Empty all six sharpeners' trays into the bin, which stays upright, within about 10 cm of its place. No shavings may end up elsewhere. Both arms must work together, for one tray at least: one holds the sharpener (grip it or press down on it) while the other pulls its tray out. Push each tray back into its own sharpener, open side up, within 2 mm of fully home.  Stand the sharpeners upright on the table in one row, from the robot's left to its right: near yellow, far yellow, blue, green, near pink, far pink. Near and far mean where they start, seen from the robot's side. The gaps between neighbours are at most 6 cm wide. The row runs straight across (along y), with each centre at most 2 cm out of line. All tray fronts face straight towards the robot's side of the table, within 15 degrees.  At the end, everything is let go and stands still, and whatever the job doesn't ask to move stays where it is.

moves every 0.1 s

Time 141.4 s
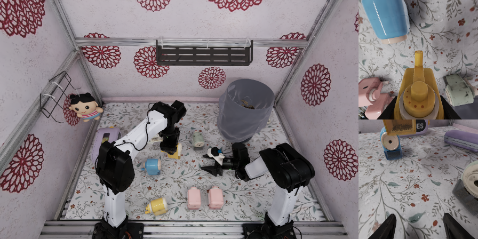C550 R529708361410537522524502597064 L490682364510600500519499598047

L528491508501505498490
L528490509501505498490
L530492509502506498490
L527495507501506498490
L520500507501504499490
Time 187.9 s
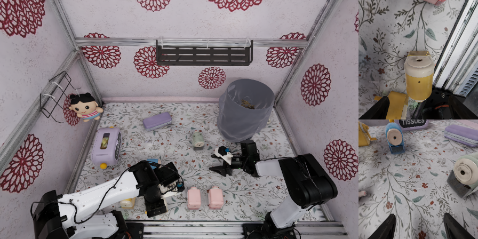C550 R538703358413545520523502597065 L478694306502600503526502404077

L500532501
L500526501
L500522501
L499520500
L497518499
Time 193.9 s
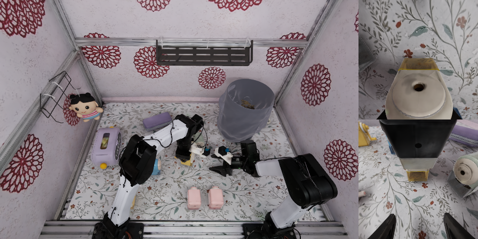C550 R538703358413545520523502597065 L506704362502600500473500404047

L502507506500502499490
L501506505
L500504503
L500502503
L499501502
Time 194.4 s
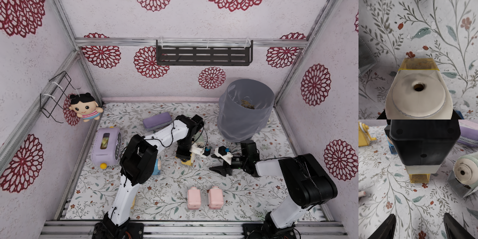C550 R538703358413545520523502597065 L507705363502600500473501404047

L499501502
L499501502
L499501502
hold
hold
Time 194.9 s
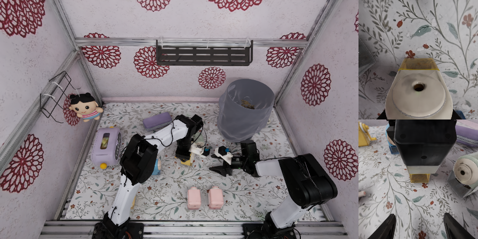C550 R538703358413545520523502597065 L506706364502600500472500404047

L502499501
L502498501
L502498501
L501498501
hold
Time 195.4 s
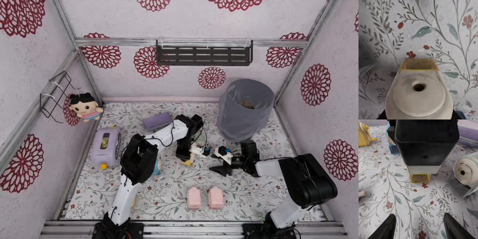C550 R538703358413545520523502597065 L507706364502600500472500404047

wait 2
R504494496498500499500 L501502500
R507489493497499499500 L501506501
R512476492497499499500 L501510501
R514464493 L501513500
R514460492 L500514499
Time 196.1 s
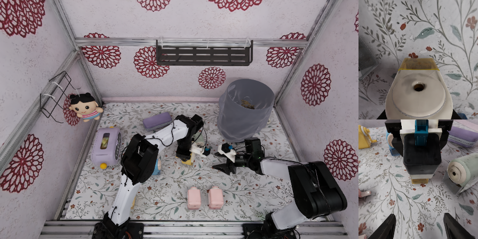C550 R542696358414547521525502597065 L507707365503600501472501404047

R512463490499498502500 L499515498
R509473490498498502500 L498515496
R507479491499498502500 L497514496
R503486493499497502500 L497513496498500501522
R501489495500497502500 L497512495498500501522
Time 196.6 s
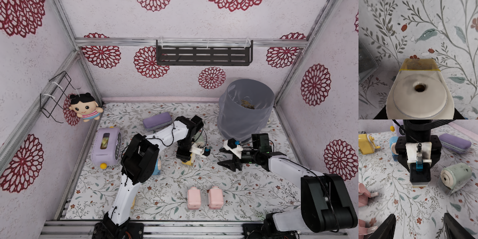C550 R546688358414547521525502597065 L508708365504600501472502404060

R499492495500497502500 L496512495498500502515
R499492496501498502500 L496511495
R499492497 L496510495
R499492497501498502500 L496509496
R499492498 L496497496
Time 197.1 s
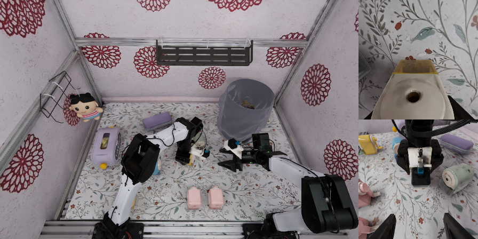C550 R546687357414546520524503597065 L507710364503600499472500404068

R499494499 L496485495499500501500
R499497499 L496468496
L496454496
L499444499
L498446498502500499500
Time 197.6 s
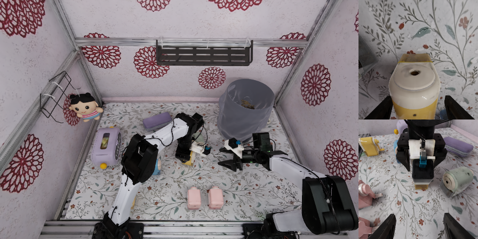C550 R545685357413545519523502597065 L507702364502600499472499404068

L496452495
L494463494
L496466496502500499500
L498468498503500498500
L499468500504500497500
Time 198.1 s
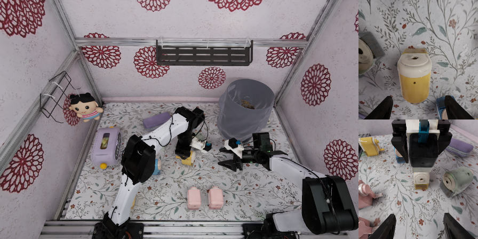C550 R545685357413545519523502597065 L507695364502600498472499404068

L500468501504500497500
L500469501504500497500
L499472500504500497500
L498477499502478498510
L498481498500456498510
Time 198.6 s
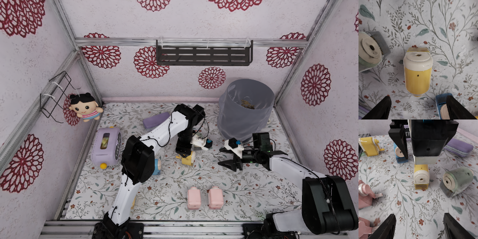C550 R545685357413545519523502597065 L507691364503600500479500402075

L498481499499437498506
L499481500500427498500
L500481500500421497500
L500482500499419497500
L500482500499417497500
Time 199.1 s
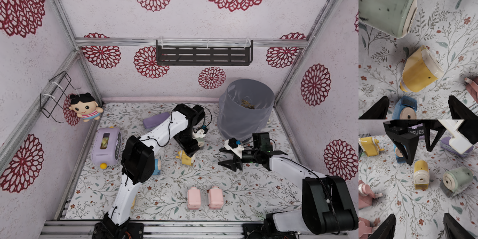C550 R545685357413545519523502597065 L509691366502600499560498420078

L499482500499417498500
L499482501499417498500
L499482501499417498500
L499482502500416498500
L498482502500416499500
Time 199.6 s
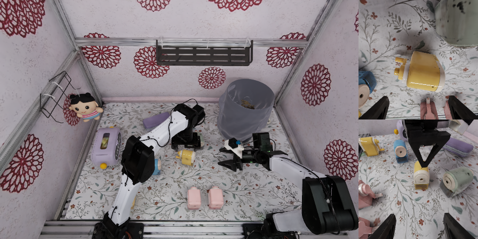C550 R545685357413545519523502597065 L509690367503600496600498504078

L498482502500416499500
L498482502500416499500
L498482502500417499500
L498482502500417499500
L499485502499438498500
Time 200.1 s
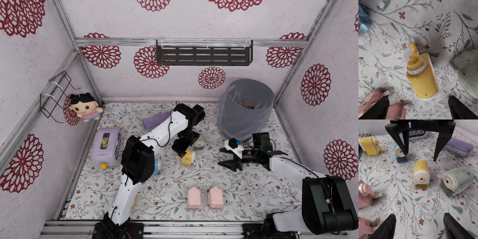C550 R545686357413545519523502597065 L506691368504600495554502584078

L499487502499460497500
L498488502499478496500
L497490503500487497500
L497490502501492498500
L497490501501495499500
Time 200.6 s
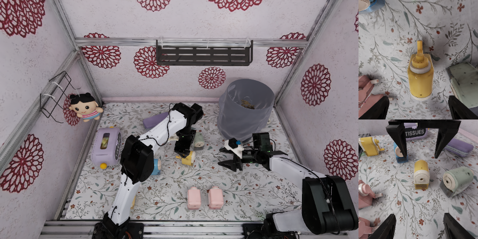C550 R545686357413545519523502597065 L506691369508600494532503595078

L497490500501496500500
L497490500502497500500
L496490500502497500500
L496490500502498500500
L496490500
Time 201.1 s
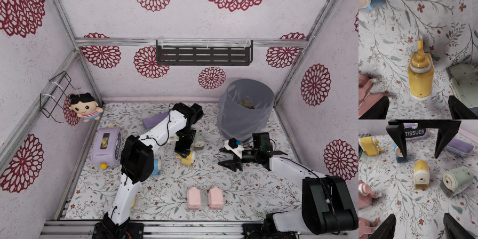C550 R545686357413545519523502597065 L506690369508599494530504595078

L497490500
L497491500
L497492499
L498495500
L498498500
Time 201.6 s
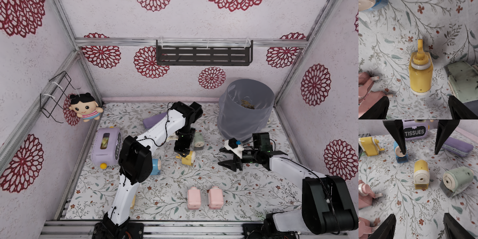C550 R545686357413545519523502597065 L506688368509599495529502596078

hold
hold
hold
hold
R494505507503501502500 L506511504501499499500
R488510513506502504500 L512521507502498499500
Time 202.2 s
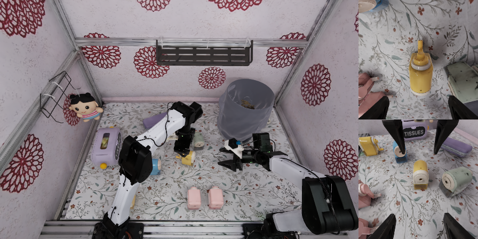C550 R545686357413544521523501597065 L505688369509600496529501596078

R480520517506502505500 L512532507
R474526519506501506500 L510540505
R477520519506501506500 L508539503
R478519519506502506500 L508533503
R476519518506502506500 L508530503
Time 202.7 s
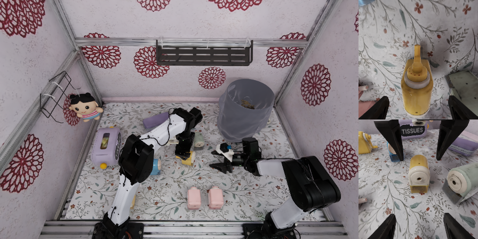C550 R537699361411540521523500597065 L506698370509600497526501596078

R473526516504501506500 L506530501
R479519513503501505500 L506525500
R479513513503502503500 L505522499499501500500
R479508512503502502500 L505519499
R477511510 L503521497
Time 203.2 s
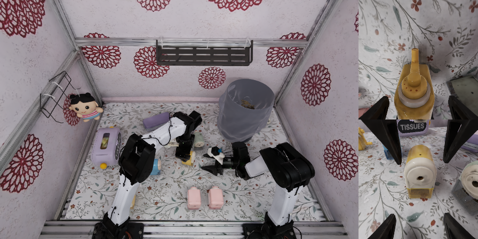C550 R528709362410538520522501597065 L506703370509600498526500596078

R481512510500502501500 L502522495497501501500
R483506511501501501500 L503519496
R484502511 L504515497
R485500509 L504515496
R487502506500500501500 L504515496
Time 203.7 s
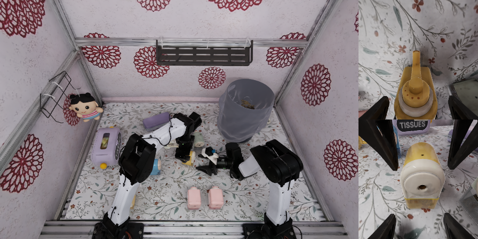C550 R523712363409537520522501598065 L506704370509600497526500596078

R491503505 L504515496
R494502506 L503515496
R496501505 L502513496498501501491
R496501505 L502508496498501501491
R496501504 L503502498499501500482
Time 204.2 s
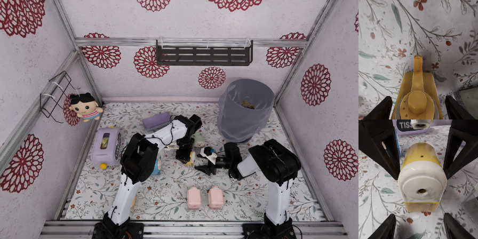C550 R521712364409537520522502598065 L506708369508600495527502596067

R497501503 L503499499500501500482
R498500502 L502498500500500499482
L501497500501500499482
L501497501501500499482
L500497501501500500482
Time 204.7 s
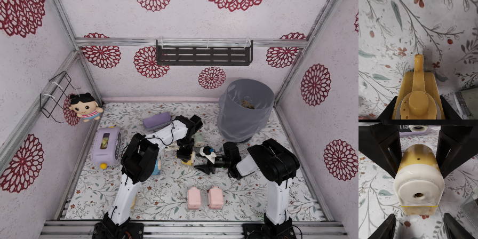C550 R521712365409537520522501597065 L507709369508600495527503596048

L500497501500500500491
L500497501500500500491
L500500500500500500491
L500504500
L500506500
L500507500
L500507501
L500507501
L500507500
L500507500
L500507500
L500507500
L500507500
L499507499
L499507499
L499507499
L499507499
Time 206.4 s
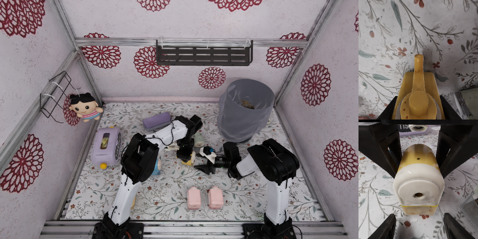C550 R521712365409537520522501597065 L507709369508600495527502596047

L499507499
L499507499
R498501500500500500491 L499507499
R495502500500500500491 L500508500
R492502501500500500492 L500509500
R491501503 L500510500
R492499505 L500510500500500500490
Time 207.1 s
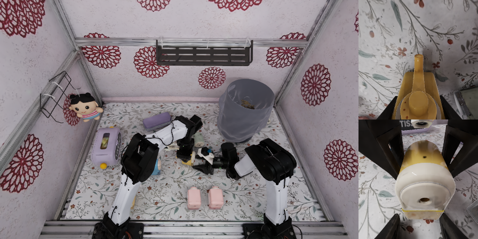C550 R518714364409538519521502598054 L507709369508600495527502596048

R495498505 L500510500
R498498503 L500510500
R499498503 L501510501
R500498502 L501510500
R500498502 L501510501
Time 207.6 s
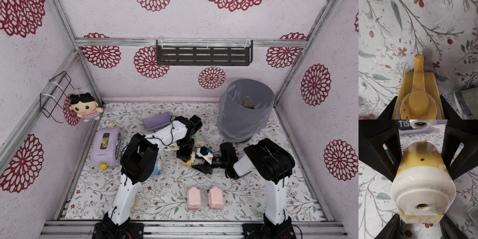C550 R517714365409538519522502598054 L507709369508600496527502596047

R500498502 L501510500
R500498502 L501510500
L501510500
L501510501
L501510501
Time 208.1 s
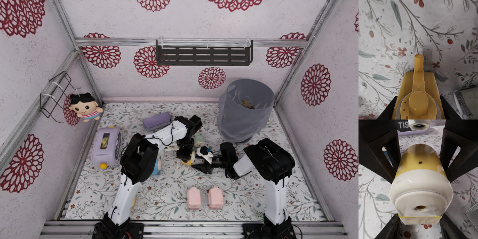C550 R517713365409537520522502598054 L507709369508600496527502596047

L501510500
L500510501
L501510501
R500499500500501500495 L501510501
R500499500500501500495 L500510501
R500499500500500500492 L500510500
R500500499500500500492 L501510501
R500500498500500500492 L501510500
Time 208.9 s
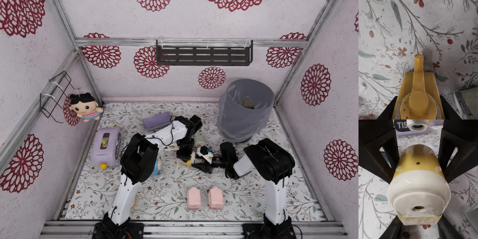C550 R517713366409537521523502597047 L507709369508600496527502596047

R500500499500500500495 L501510500
R500500498500500500495 L500510501
R500500498500500500506 L500510501
L501510501
L501510500
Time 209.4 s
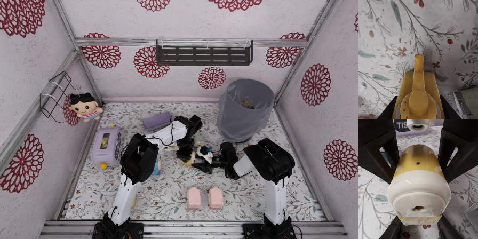C550 R517713366409537521523501597047 L507709369508600496527502596047

L501510500
L500510501
L500510501
L501510500
L501510500
L501510501
L500510500
L501510500
L501510501
L500510501
R507499495 L501510500
R514498490501499500500 L500510500
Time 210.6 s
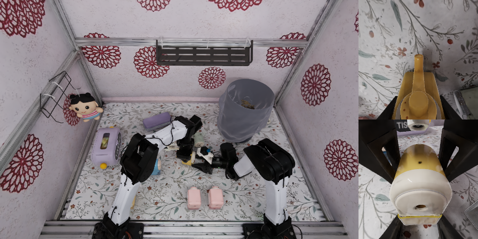C550 R518713365410537522524501597047 L507709369508600496527502596047

R522498488 L500510500
R525498486500496501500 L500510501
R526498486500495501500 L500510501
R527498485500494501500 L500510501
R526498486500494501500 L500510501
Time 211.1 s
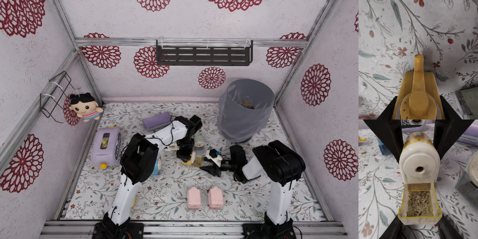C550 R529713361410538523526502597047 L507709369508600496528502596047

R524497487500495501500 L500510501
R520497490501496501500 L500510501
R517497492501497501500 L500510501
R510497498501497502500 L500510501
R505497502501497502500 L500510501
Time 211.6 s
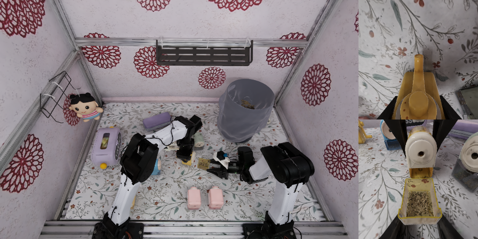C550 R536713359410538522525503597047 L507709369508600496528502596047

R502496503501497501500 L500510501
R501496503500498501500 L500510501
R504485502497501502500 L500510501
R507474501494504503500 L500510501
R511457501491507505500 L500510501
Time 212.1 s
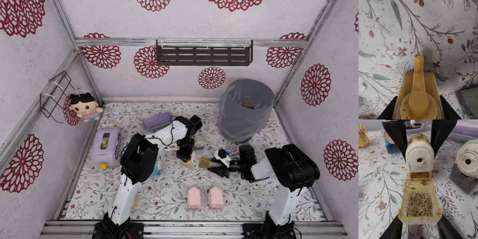C550 R537708360410537523526504596047 L507709369508600496528502596047

R513448501487509505500 L500510501
R515444503484511506500 L500510501
R516442506482511506500 L500510501
R516441513482512506500 L500510501
R516439517482512506500 L500510501
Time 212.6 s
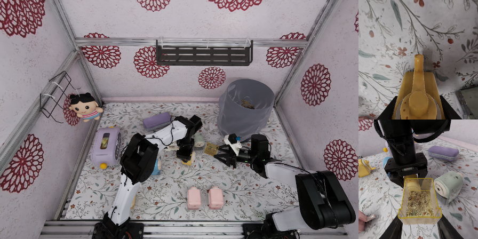C550 R543682363411533532538515591047 L507709369509600496528502596047

R516440518482512507500 L500510501
R517441518482513507500 L500510501
R517440518483513506500 L500510501
R518438518484513506500 L500510501
R519437520485514506500 L500510501
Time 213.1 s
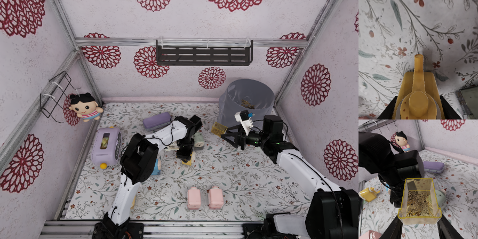C550 R548656371414530541549530582047 L507709369509600496528502596047

R521438521485515506500 L500510501
R525441524484515507500 L500510501
R529445529484515507500 L500510501
R535455536483515507500 L500510501
R538464540482515507500 L500510501
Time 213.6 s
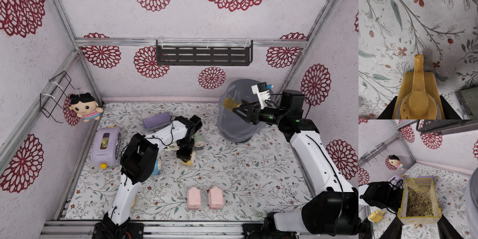C550 R558631383419529552559544567047 L507709369509600496528502596047

R537475537484514506500 L500510501
R534483533486512506500 L500510501
R532487530488511505500 L500510501
R523491522491508504500 L500510501
R524493522493507503500 L500510501
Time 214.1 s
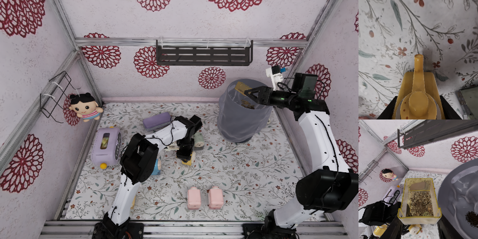C550 R569624396425531558564557552047 L507709369509600496528502596047

R524495522494507503500 L500510501
R527493525495507503500 L500510501
R525495523496506502500 L500510501
R517496514497504501500 L500510501
R513496511498503501500 L500510501
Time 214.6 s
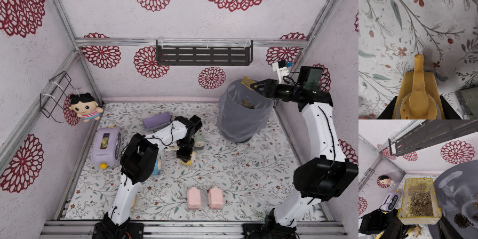C550 R576623403428533561565561545047 L507709369509600496528502596047

R512496510499503501500 L500510501
R514495513500503501500 L500510501
R514497513500503500500 L500510501
R513497512 L500510501
R512496510500503500500 L500510501
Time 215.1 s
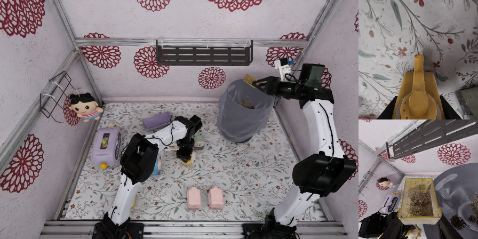C550 R579622406429533562566562542047 L507709369509600496528502596047

R512496510 L500510501
R512496510 L500510501
R511497509486509514500 L500510501
R509499506471515528500 L500510501
R508499504459520540500 L500510501
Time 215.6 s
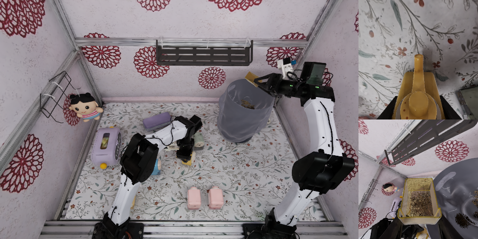C550 R581621408429532563559577526047 L507709369509600496528502596047

R507499504454523545500 L500510501
R507498504451524548500 L500510501
R506499504449525549500 L500510501
R506499504449525550500 L500510501
R506498504449525550500 L500510501
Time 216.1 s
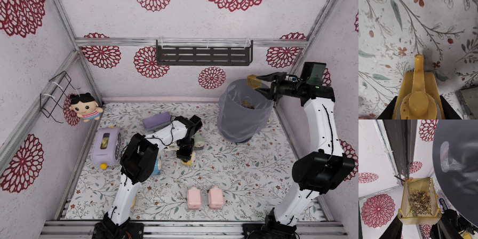C550 R580622407430531564505592462047 L507709369509600496528502596047

R507498505463519536500 L500510501
R506498505478512522500 L500510501
R506498505489507511500 L500510501
R507498505495504505500 L500510501
R507498505499503502500 L500510501
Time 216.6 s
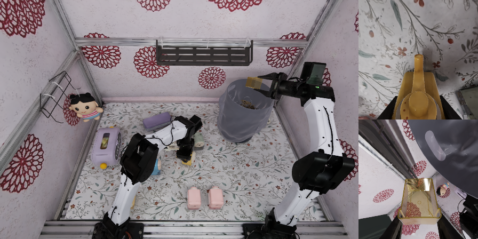C550 R580622407430531565478577440047 L507709369509600496528502596047

R507497505 L500510501
R506498504 L500510501
R504498504 L500510501
R502498503 L500510501
R501498502 L500510501
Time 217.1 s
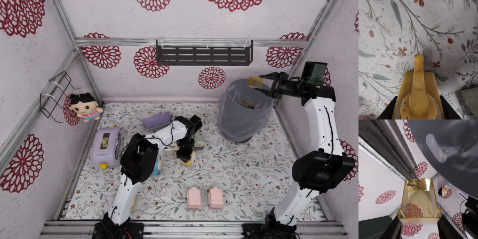C550 R582622408431530566476576440047 L507709369509600496528502596047

R501498501 L500510501
L500510501
L500510501
L500510501
L500510501
R500500499514493486500 L500510501
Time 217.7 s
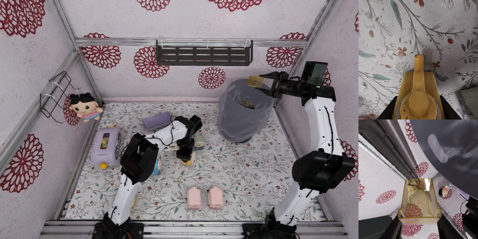C550 R582621408432530566477578442047 L507709369509600496528502596047

R500500499529486471500 L500510501
R499500499540481460500 L500510501
R499500499546478454500 L500510501
R499501499549477451500 L500510501
R499502499550476450500 L500510501
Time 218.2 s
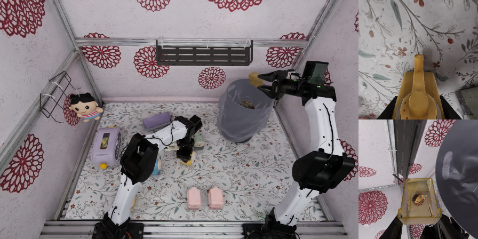C550 R583621409431530566529595486047 L507709369509600496528502596047

R499502499551476449500 L500510501
R499502499551476449500 L500510501
R488502489541480461500 L500510501
R477502478530484473500 L500510501
R478501477518489485500 L500510501
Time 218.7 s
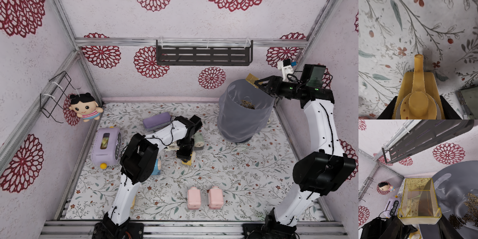C550 R581624407430533564565566537047 L507709369509600496528502596047

R472493471515490490500 L500510501
R469490468514491492500 L500510501
R464498463511491494500 L500510501
R464503462511490494500 L500510501
R466507464511491494500 L500510501
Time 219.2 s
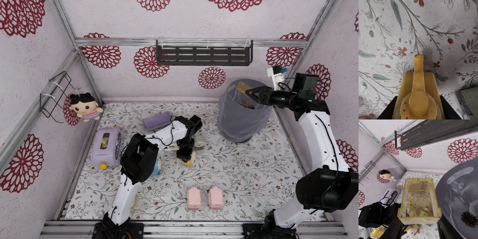C550 R569625395426531560565554553047 L507709369509600496528502596047

R468511466511491493500 L500510501
R477507476509494495500 L500510501
R479511477509494495500 L500510501
R480517476510494494500 L500510501
R475525471509492494500 L500510501
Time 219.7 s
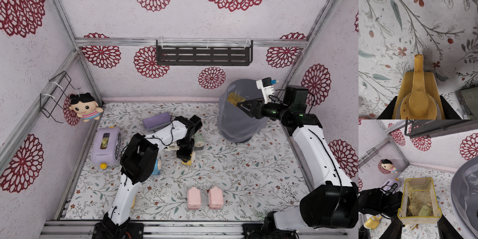C550 R560633385423532556564544563047 L507709369509600496528502596047

R480516478508494495500 L500510501
R483516481509494495500 L500510501
R485522482510494494500 L500510501
R482532477510493493500 L500510501
R485523482508495495500 L500510501
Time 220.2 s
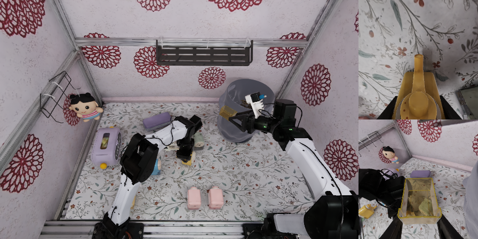C550 R554644378421533552561535571047 L507709369509600496528502596047

R488523485509495495500 L500510501
R490525486510495495500 L500510501
R488535483510494494500 L500510501
R490526486507495495500 L500510501
R490524488509495495500 L500510501
